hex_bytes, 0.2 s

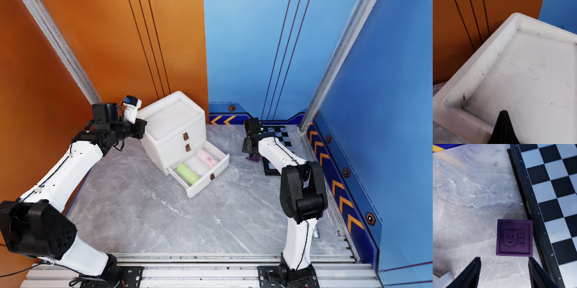R 175 694 557, 14 84 53, 96 1 -27, 54. L -296 514 549, 28 50 82, 94 1 -33, 0. Camera 795, -1 76 65, 100 1 0

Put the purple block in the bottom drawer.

7FD7FC8028057FF80C6AC7FF7FC7FF800800800FEF
